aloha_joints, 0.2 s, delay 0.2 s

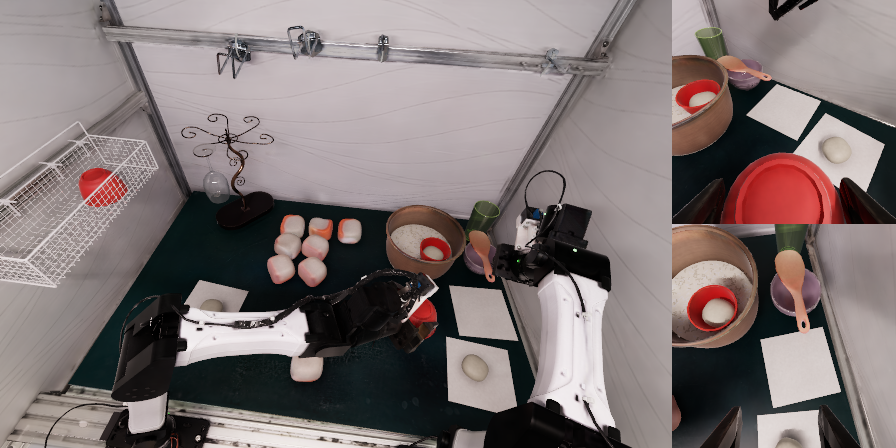R joints -20 80 87 -59 -6 -7, 344 -412 273, 61 -12 -79, -18 -98 1, 50. L joints -69 110 86 1 -11 -5, 238 -222 226, 50 -78 -38, -84 -54 1, 78. Camera -91 -58 804, 69 4 -72, 10 -99 4
[-1.198, 1.918, 1.503, 0.019, -0.189, -0.083, 0.83, -0.348, 1.400, 1.517, -1.028, -0.105, -0.130, 0.53]

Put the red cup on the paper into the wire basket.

[-1.141, 1.737, 1.353, -0.040, -0.258, -0.118, 0.76, -0.234, 1.321, 1.358, -0.974, -0.091, -0.133, 0.53]
